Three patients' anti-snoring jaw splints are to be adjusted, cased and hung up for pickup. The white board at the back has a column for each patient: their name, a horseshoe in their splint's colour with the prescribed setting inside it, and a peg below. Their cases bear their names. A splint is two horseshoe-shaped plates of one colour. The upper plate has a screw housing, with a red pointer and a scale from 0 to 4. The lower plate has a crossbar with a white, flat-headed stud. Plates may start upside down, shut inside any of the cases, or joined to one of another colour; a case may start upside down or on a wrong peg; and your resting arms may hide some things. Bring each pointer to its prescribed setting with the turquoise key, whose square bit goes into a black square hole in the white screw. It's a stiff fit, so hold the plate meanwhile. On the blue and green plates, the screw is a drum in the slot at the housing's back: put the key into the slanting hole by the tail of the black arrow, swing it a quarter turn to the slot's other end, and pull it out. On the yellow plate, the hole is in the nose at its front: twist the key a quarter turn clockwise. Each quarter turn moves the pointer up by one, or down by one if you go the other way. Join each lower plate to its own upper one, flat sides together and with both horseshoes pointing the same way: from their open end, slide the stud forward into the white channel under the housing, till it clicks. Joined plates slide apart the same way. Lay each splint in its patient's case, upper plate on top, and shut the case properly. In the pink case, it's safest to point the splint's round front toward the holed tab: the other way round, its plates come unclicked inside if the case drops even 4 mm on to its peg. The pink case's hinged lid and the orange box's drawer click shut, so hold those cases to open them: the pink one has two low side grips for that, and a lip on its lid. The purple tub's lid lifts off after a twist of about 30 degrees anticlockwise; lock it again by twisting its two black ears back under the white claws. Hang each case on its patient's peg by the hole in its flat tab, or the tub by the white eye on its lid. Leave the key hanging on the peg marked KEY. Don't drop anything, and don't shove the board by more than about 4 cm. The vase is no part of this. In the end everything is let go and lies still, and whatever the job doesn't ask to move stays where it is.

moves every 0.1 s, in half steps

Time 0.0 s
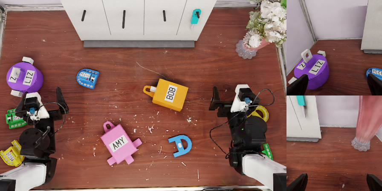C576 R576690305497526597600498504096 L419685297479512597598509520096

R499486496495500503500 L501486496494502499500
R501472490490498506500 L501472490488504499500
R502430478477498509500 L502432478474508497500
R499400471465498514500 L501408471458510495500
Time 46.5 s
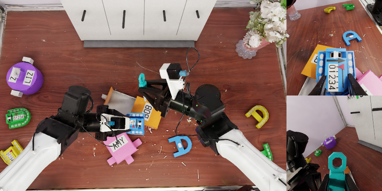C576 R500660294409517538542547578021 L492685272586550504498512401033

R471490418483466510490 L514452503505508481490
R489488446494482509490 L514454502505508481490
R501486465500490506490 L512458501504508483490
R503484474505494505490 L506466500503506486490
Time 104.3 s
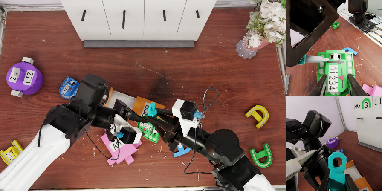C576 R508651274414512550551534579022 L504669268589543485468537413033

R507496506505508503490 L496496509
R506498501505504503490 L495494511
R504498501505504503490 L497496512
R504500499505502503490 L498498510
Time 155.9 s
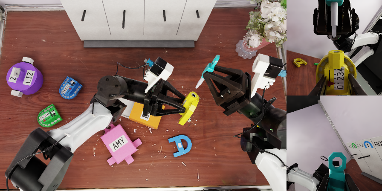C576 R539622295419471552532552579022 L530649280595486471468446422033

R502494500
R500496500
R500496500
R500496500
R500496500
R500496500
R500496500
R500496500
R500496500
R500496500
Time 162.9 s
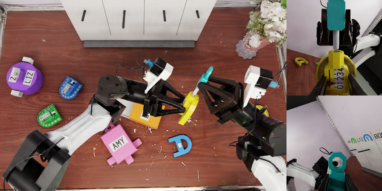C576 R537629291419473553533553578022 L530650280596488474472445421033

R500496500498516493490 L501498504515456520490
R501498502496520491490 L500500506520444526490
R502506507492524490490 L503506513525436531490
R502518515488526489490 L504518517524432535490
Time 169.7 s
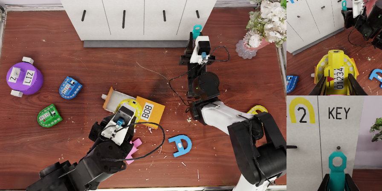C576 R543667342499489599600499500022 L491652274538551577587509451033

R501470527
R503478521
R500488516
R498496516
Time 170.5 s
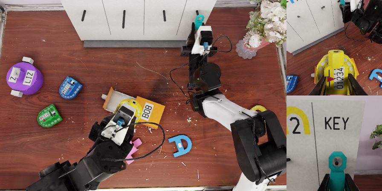C576 R544663348501488599600499499022 L491652274538551577587509451033

R495516511494496499490
R496512509494496499490
R495510505494496499490
R495508505496496499490
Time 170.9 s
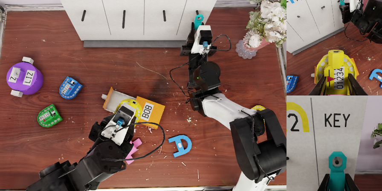C576 R544664348501488599600499499022 L491652274538551577587509451033

R497506505
R497506505
R497506503
R497506503
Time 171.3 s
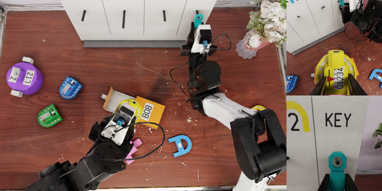C576 R544664349500489599600498500022 L491652274538551577587509451033

R498506501
hold
hold
hold
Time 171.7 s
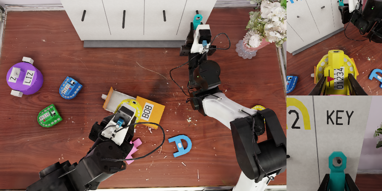C576 R543664349499490600600498501022 L491652274539551577586509451033

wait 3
R502502500498500501490
R501506502
R503508503494498500490
R502510507494498500490
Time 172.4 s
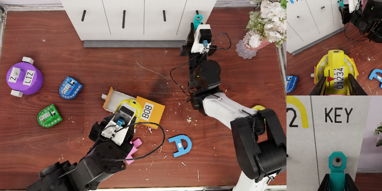C576 R544666349499492600600499501022 L492652274539551577586509451033

R502512509494498499490
R499508512
R497508514
R496510516
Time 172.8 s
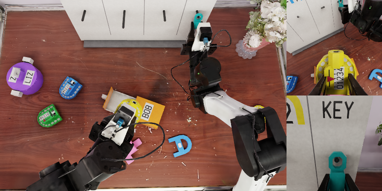C576 R544667351498493600600498501022 L492652274539551577586509451033

R496510516
R498506510
R498504510
R499506512
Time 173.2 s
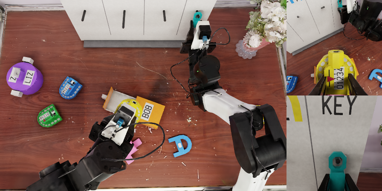C576 R544668353498494600600498502022 L492652274539551577586509451033

R498506514
R498508514
R498508514
R497506512
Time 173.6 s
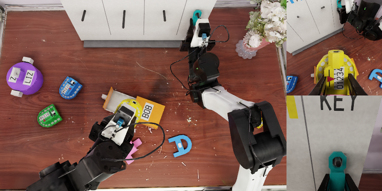C576 R544669355498493600600498502022 L492652274539551577586509451033

R498506510
R498504508
R499502504
hold
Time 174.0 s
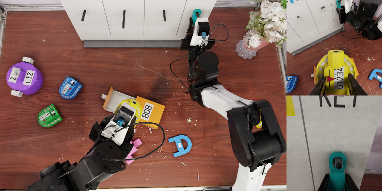C576 R544669357498494600600498502022 L492652274539551577586509451033

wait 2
R498504500
R498506501
R498508501
R498510500
R498510500
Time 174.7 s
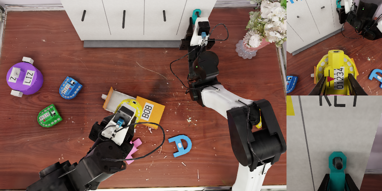C576 R544670357498493600600498502022 L492652274539551577586509451033

R498510500
R498510500
R498510500
R500510498
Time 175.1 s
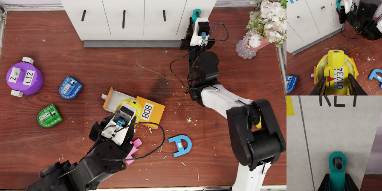C576 R544670357498493600600499502022 L492652274539551577586509451033

R499510498
R499510498
R500510498
R500510498
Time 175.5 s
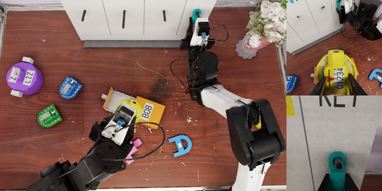C576 R544670357498492600600499502022 L492652274539551577586509451033

R500510498
R500510498
R500510498
R500510498
R500508498
R500508498
R500508498
R500510500
R500510500
R500508500
R500510500
R500508500
R500508500
R500508500
R500508500
R500508500
R500508500496500499524
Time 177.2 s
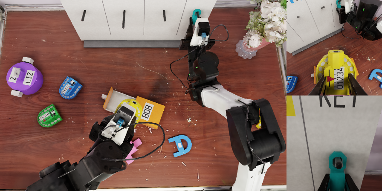C576 R544670357498492600600499502023 L492652274539551577586509451033

R502508500496500499524
R502506500498500500521
R499472504507500504500
R499448504517500506500
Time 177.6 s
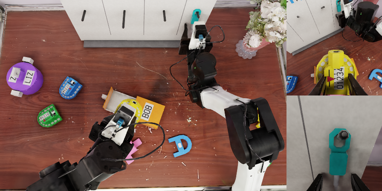C576 R544678356498501600600496502044 L492652274539551577586509451033

R499446504517500506500
R499446504517500506500
R499450504515500506500
R500458500511500505500
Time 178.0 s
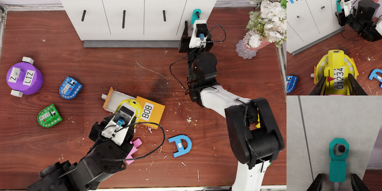C576 R544674357498497600600497502044 L492652274539551577586509451033

R500472494507500504500
R501482471
R502488451
R512500422498502500500
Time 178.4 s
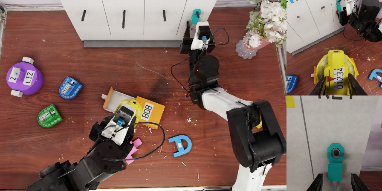C576 R545672354498494600600499502044 L492652274539551577586509451033

R514508405492502500500
R538518392473508501540
R566524389457514506540
R595536388436524508526
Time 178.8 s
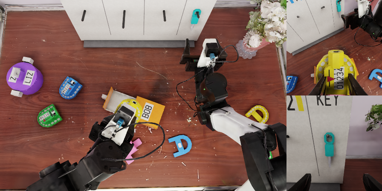C576 R549671338499502600600500501084 L492652274539551577586509451033

R612562386418530512506
R625598381401536514500
R628632370388538517500
R625652357379542523500
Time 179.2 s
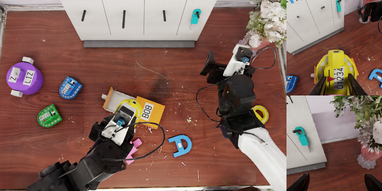C576 R566667324512530595598510485089 L492652274539551577586509451033

R621646349378544527500
R617626342382548534500
R613612331387550539500
R605606322390554544500
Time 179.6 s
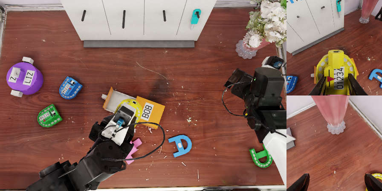C576 R590680307524576561587511451089 L492652274539551577586509451033

R595598320393556549500
R569600342406548544500
R545600363418538539500
R509584399441520528500
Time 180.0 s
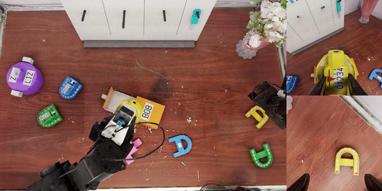C576 R606692290519596523568504427089 L492652274539551577586509451033

R493562432460508519500
R487536455476500512500
R487526462479500509500
R487526464480498507500
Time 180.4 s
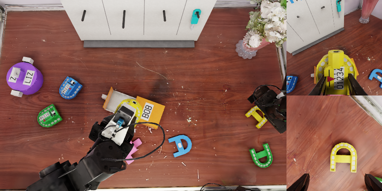C576 R606695288516597517566503425089 L492652274539551577586509451033

R487526462480498507500
R489526462480498505500
R489526462480498505500
R490524465482498506500
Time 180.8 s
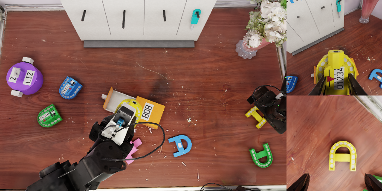C576 R606696286514598514567501425089 L492652274539551577586509451033

R491518471484498504500
R495510480491500502500
R498504491
hold
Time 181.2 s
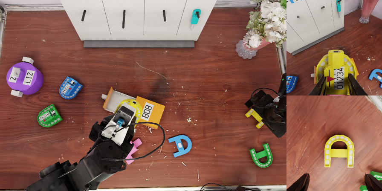C576 R605698283513599509567498425089 L492652274539551577586509451033

hold
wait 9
R502500500
R504504501
R506512501
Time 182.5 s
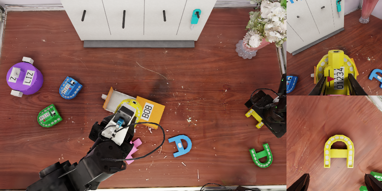C576 R605699283513599509567498425089 L492652274539551577586509451033

R509518504
R513528505
R515538506
R511534505
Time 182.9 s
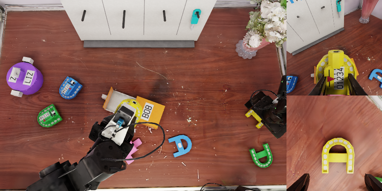C576 R606702283513599509566498425089 L492652274539551577586509451033

R509532506
R508526508502498499500
R509528506
R505524503
